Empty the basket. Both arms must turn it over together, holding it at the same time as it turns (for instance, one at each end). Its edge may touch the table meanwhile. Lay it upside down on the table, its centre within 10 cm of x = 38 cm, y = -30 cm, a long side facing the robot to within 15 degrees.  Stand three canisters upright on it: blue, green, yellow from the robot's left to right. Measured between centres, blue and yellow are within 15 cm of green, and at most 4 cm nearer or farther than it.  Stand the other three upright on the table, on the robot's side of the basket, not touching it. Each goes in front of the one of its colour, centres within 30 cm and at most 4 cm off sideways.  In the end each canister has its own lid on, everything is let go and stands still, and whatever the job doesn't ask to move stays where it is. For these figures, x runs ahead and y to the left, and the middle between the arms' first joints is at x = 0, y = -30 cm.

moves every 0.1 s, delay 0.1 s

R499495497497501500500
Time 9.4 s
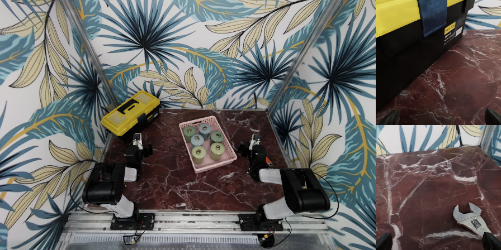C552 R594702371517539591598500481089 L435702372495534594600504504090

R498490494494501499500
R482477491491499499500
R467465492490497498500
R460472490481490497500
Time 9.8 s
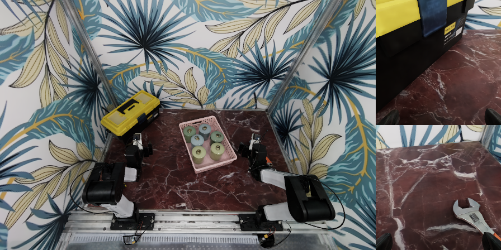C552 R591698369515543589599499483089 L435702372495534594600504504090

R467488485471486496500
R469504479461484494500
R462509474456480494500
R446510470452476493500
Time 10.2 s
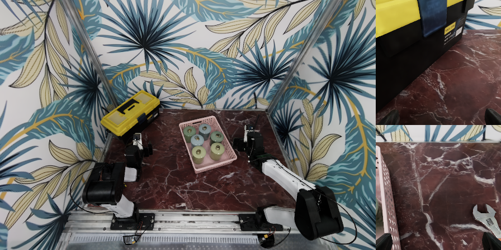C552 R579687370505560580600495497089 L435702372495534594600504504090

R438512466450473493500
R437512466452474493500
R443509467456476493500
R457506474466482494500
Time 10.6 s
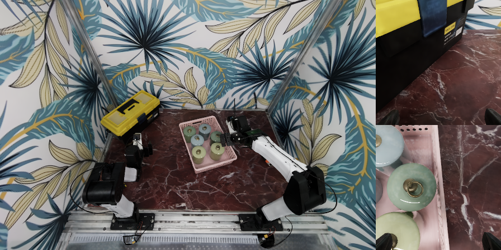C552 R558686369491586550597495525089 L435702372495534594600504504090

R468502480476486495500
R486502481484492496500
R495501484490495497500
R500501487493497498500
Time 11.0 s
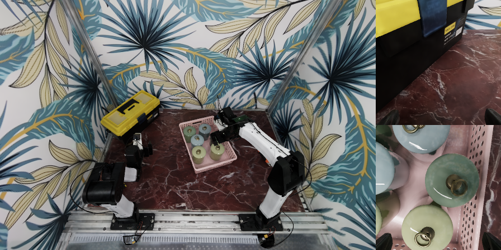C552 R547687366489595529593499538089 L435702372495534594600504504090

R499500491495498499500
R498499495497498499500
R498498496
R498499497
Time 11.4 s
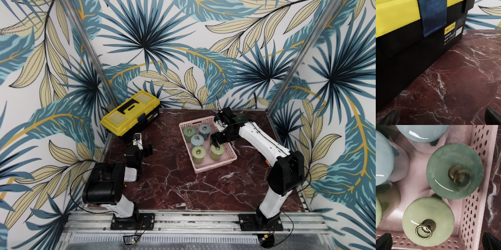C552 R548687364490596525592500539089 L435702372495534594600504504090

R498500497
R498501499
hold
hold
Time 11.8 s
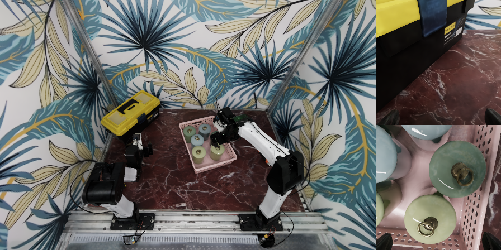C552 R547687363490597524592500540089 L435702372495534594600504504090

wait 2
R497504499501500501500
R493508498503501502500
R492522497503501502500
R493534496503501502500
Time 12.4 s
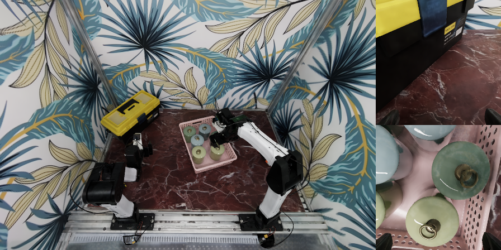C552 R546689363490597524591500541089 L435702372495534594600504504090

R496535498503502502500
R498533503504502502500
R499524504504502502500
R500521503503502502500
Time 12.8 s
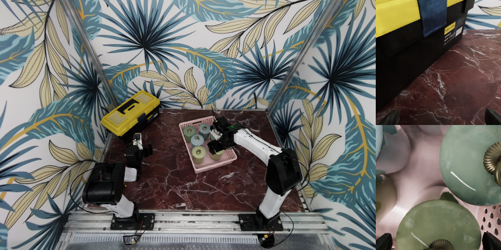C552 R545702360490597522591500542089 L435702372495534594600504504090

R500513502502502501500
R500509502
R501505502
R501506500
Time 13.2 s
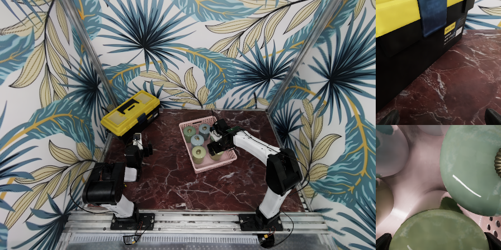C552 R545704361489597524591500542089 L435702372495534594600504504090

R502506499
R502506499
R502505499
R502503499
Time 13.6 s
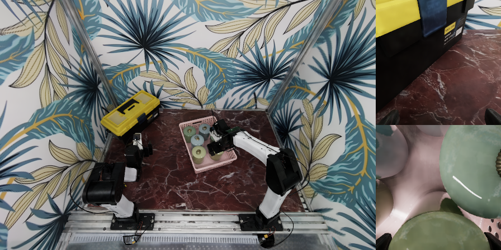C552 R545705361489597524591500541089 L435702372495534594600504504090

R501502500
hold
hold
hold
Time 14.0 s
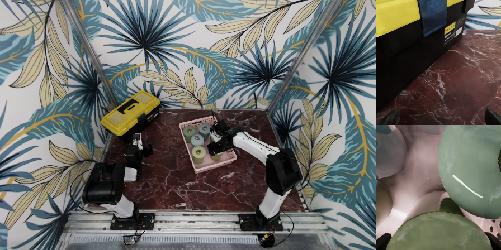C552 R545706360489597524591500540089 L435702372495534594600504504090

R501500500500500500460 L504496498498498500500
R501500500500500500460 L508492497495496500500
R501499500500500500460 L528486497493496500500
R501499500500500500460 L544481500491495500500
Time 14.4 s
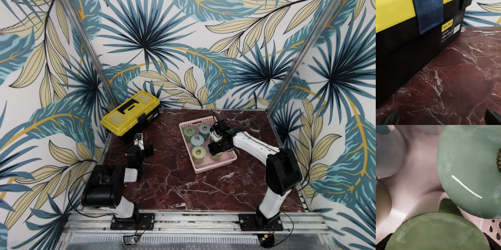C552 R545706361489596524592500540080 L438701371495537593600504503090

R501491495499500499460 L548485500484494498500
R501484490498500499490 L539494496476491497500
R502469487497500498490 L537498493471488497500
R501453485497500498490 L541501490468487498500
